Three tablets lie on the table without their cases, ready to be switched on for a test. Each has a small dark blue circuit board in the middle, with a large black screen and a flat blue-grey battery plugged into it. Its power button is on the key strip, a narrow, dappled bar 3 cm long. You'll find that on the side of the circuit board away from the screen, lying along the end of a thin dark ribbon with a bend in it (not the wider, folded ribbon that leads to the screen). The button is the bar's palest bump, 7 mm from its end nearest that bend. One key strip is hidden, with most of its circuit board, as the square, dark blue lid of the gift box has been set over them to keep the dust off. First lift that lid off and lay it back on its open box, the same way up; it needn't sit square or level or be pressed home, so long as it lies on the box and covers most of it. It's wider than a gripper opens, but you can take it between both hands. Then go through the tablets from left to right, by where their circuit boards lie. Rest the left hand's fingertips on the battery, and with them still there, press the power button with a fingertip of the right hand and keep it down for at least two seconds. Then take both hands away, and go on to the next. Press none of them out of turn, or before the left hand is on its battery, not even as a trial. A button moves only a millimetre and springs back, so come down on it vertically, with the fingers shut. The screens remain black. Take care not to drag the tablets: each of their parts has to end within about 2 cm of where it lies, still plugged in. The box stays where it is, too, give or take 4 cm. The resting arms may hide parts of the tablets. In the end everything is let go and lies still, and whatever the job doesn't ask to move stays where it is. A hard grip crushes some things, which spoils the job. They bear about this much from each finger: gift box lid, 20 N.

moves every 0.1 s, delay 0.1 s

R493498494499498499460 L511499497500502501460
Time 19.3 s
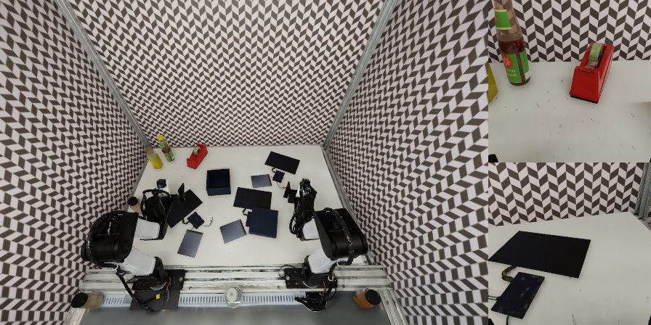C551 R563692370512515598599505487093 L408693371503515599600501497093

R487497489499496499460 L523498493499504501460
R479493487497489497473 L535494492498511503474
R473489490496484496494 L539488493498516506495
R469490494494480494500 L539485498497519508500
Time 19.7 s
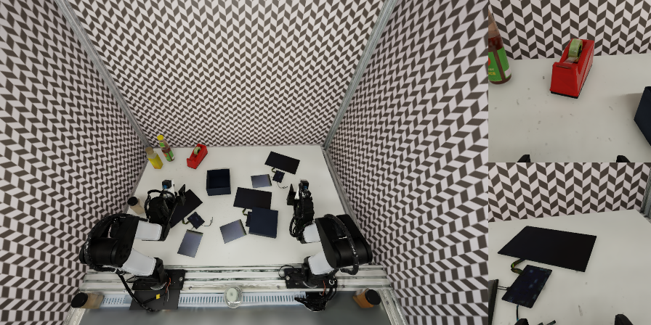C551 R559690367506516599600504494049 L417692369512517598599503488050

R464496496492477493500 L544486502496523509500
R461499499490475493500 L547485504495525509500
R460495501491474493500 L548487502495526509500
R460492498492473493500 L549492495494527510500
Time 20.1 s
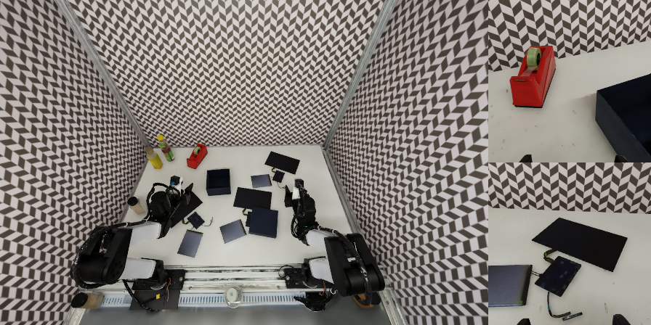C551 R550689366486524596599498515049 L430688370532522592594508466050

R460492494492473493500 L550496490495527510500
R463497486492473493500 L549499485495528510500
R467499479492473494500 L548500482496528509500
R475503473492473494500 L546499480497527508500
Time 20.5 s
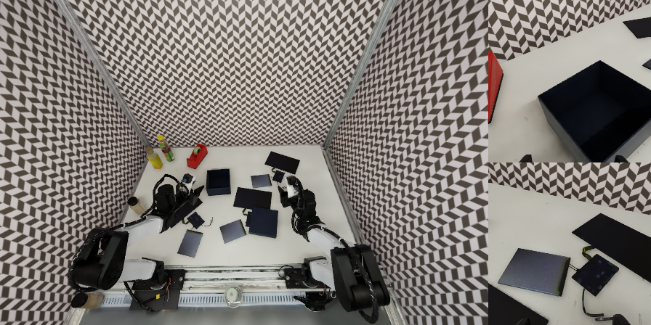C551 R541687363465532588592495538049 L445689367552532579580512442050

R483504470493473494500 L545500478497527508500
R491506469493474494500 L544502476497527508500
R494507468493473494500 L543504476497528508500
R496507466493471494500 L542507474496528508500
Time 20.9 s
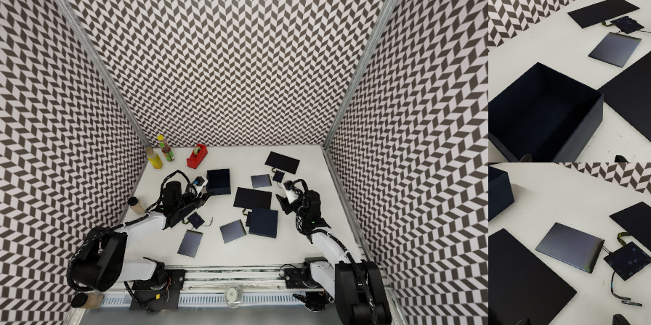C551 R539690356451540578583494555049 L456690361567539564564515425050

R497507466493470495500 L541511473496528509500
R497507464494470496500 L540511471496528508500
R496508463493470496500 L540510471496528508500
R496511461492470497500 L539510471496527508500
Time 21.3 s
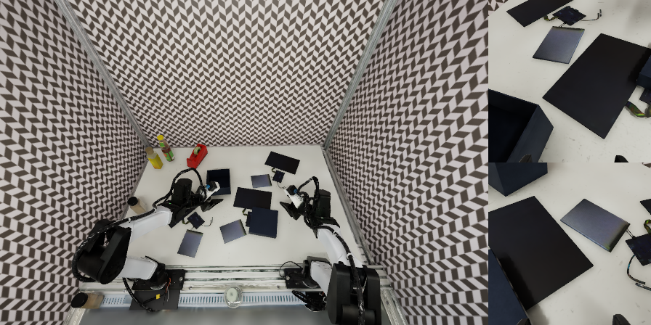C551 R542693348438550560566493574049 L471694353578548539537515408050

R497510460492470498500 L539509470496527508500
R497511459492470499500 L537510470495528508500
R496511457492470499500 L536512469494528507500
R495512457492471500500 L534514470494527507500
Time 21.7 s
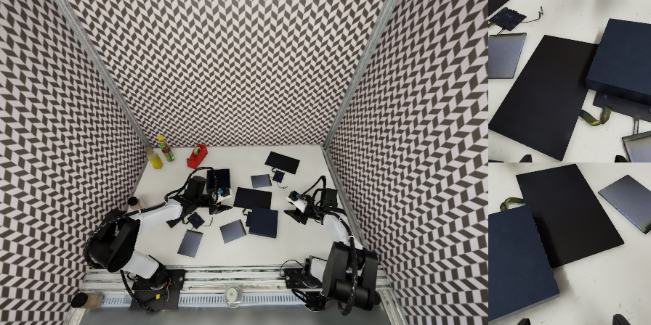C551 R545699340430559539546495589049 L483697346581556516511513401050

R494510460493473500500 L531516470494525507500
R493506467494479502500 L522512476495520505500
R492506474495485502500 L516512481496514503500
R493507479496490502500 L511512485497510501500
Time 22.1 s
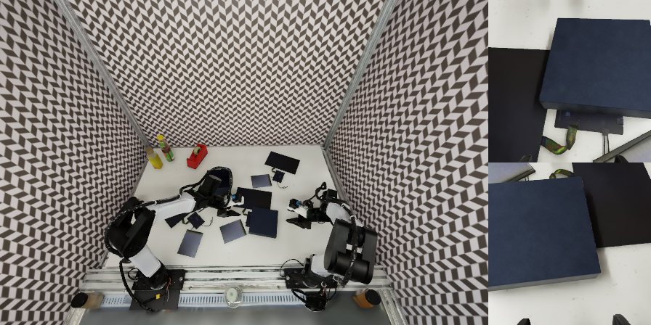C551 R545703333424562521525497597049 L492703340578562498491509401050

R494508483495493502500 L512512488498507500500
R493509484494495502500 L512510490498506499500
R493510484493496503500 L511506493499505499500
R493509485493497503500 L510504495499504498500
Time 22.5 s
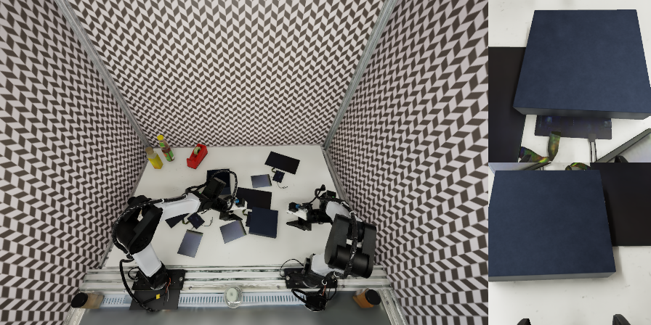C551 R545706331424563518520496598049 L494707337577563493486506401050

R494508486493498503500 L510504496499504498500
R494507487494498503500 L510504496500503498500
R493507487494498503500 L510504496499503498500
R493506487493498503500 L509502496499503498500
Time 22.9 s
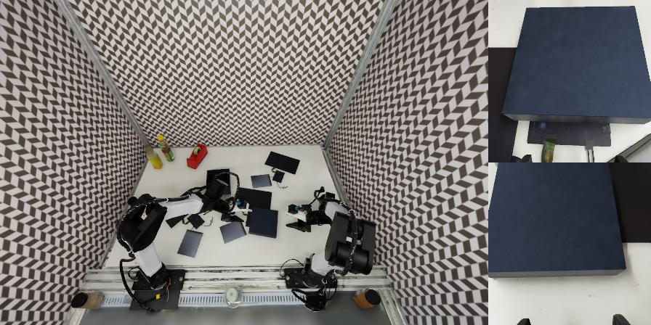C551 R545708331424563517519496598049 L496709336577563492484507401050

R493503487493498503500 L506502497
R493501488493498503500 L504500498
R493500488493498503500 L504498498
R493500488493499503500 L504498498
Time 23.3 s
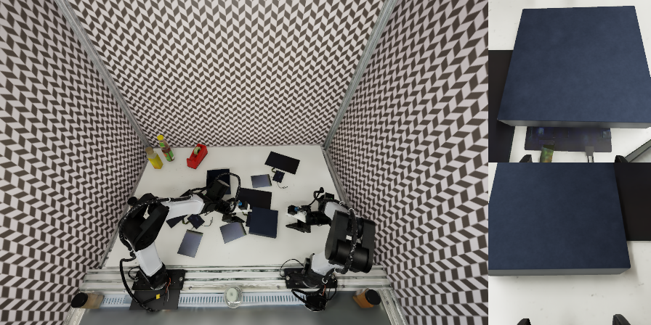C551 R544709330424563516518496598049 L496710336577563492484507402050

R494500488494499503500 L504498498
R494499489494499503500 L503498498
R495499490494499503500 L502497499
R496499493496500502500 L501498499
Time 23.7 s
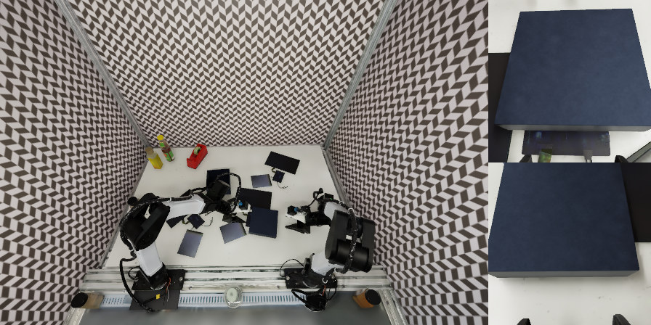C551 R543709328423563513517500599049 L497710336578562490483506402050

R498499496
R499499499
hold
R500498501
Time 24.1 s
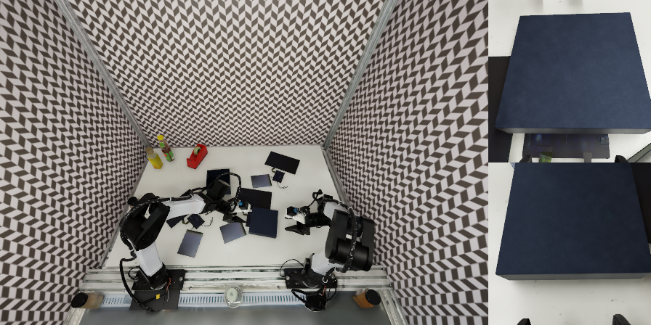C551 R543709327423563511517503599049 L497710336578562490482506402050

R500498501
R500498501
hold
hold
hold
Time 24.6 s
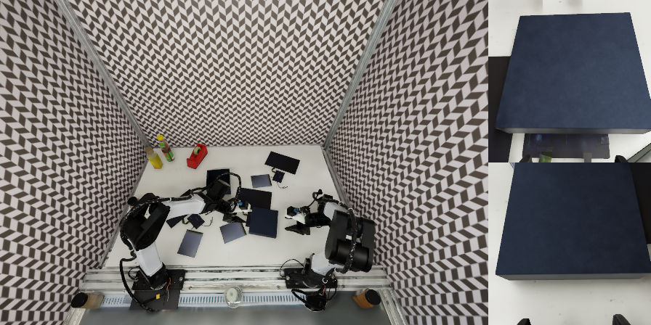C551 R543709327423563512517502599049 L497710336578562490482506402050

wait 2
R498507501 L501507500
R496513501 L502513500
R496513502 L502513500
R495513505 L502514501
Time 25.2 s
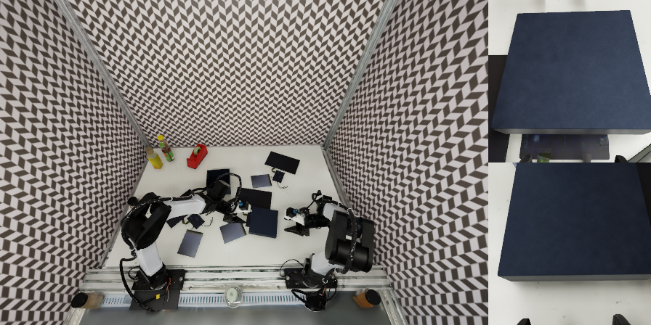C551 R542711326423563511516503599049 L498712335577562489482505402050

R495512508 L502512501
R494512507 L502512500
R496510507 L502512499
R496508508 L501512499
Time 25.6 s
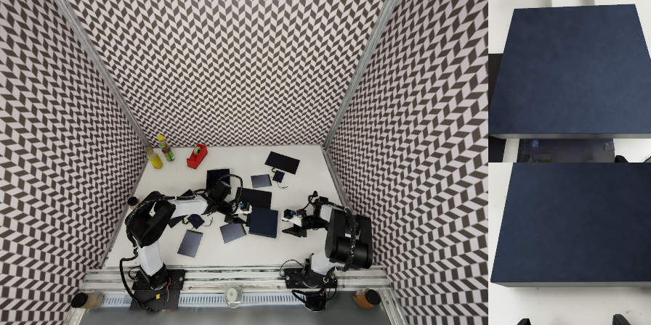C551 R540715326423563510516503599049 L499714336578562489481506402050

R494507508 L501512499
R493507508 L501512499
R494506507 L500511499
R497504507 L499509499
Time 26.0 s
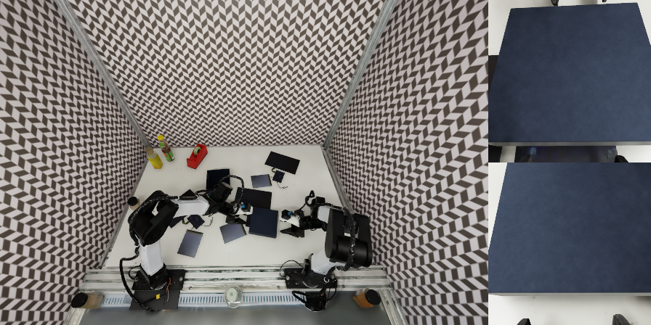C551 R538716327423563510516503599049 L501715335578561489481506402050

R499502506 L498508500
R499502505 L497507500
R499501505 L497508499
R499501504 L496508499
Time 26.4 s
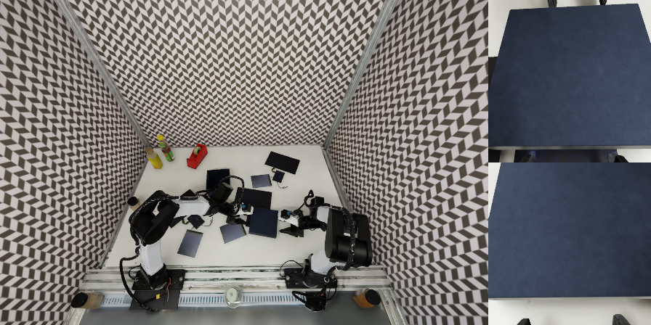C551 R538717327423563511517503599049 L501716335578561489481507402050

R500501503 L496508499
R500501502 L497506500
L499503501
hold
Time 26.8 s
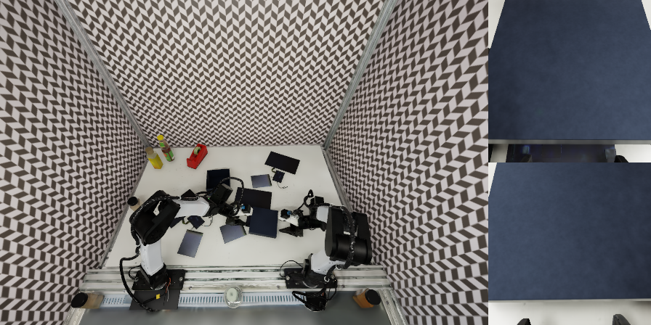C551 R538717328423563512517502599049 L500717335578562489482506402050

hold
hold
hold
R497500501 L503500499
R494500501 L506500499
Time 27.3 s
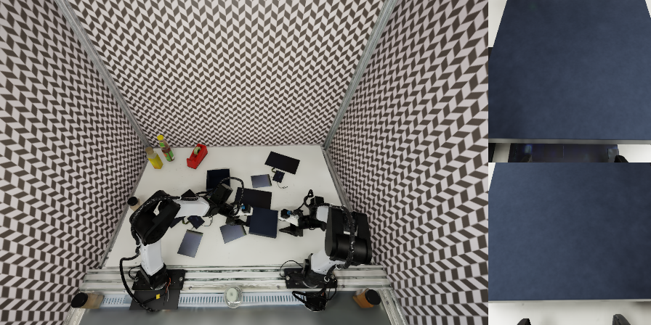C551 R537717328423563512517502599049 L500718335578562490483506402050

R493500501 L507500498
R492499502 L509499500
R492498503 L510496501
R493498504 L511495503
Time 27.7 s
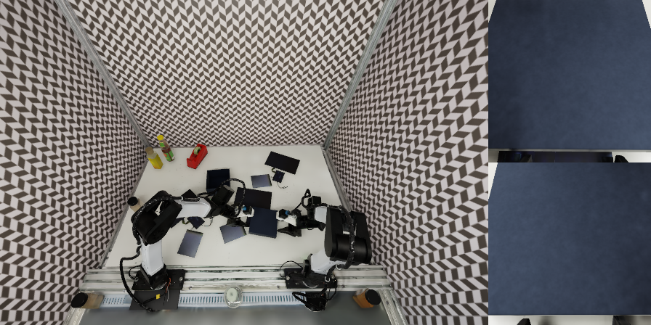C551 R535718328423563511516503599049 L501719334577563489482504402050

R495497503 L510494504
R496497502 L510493503
R496497502 L510493503502501498500
R496497502 L510493503502501498500
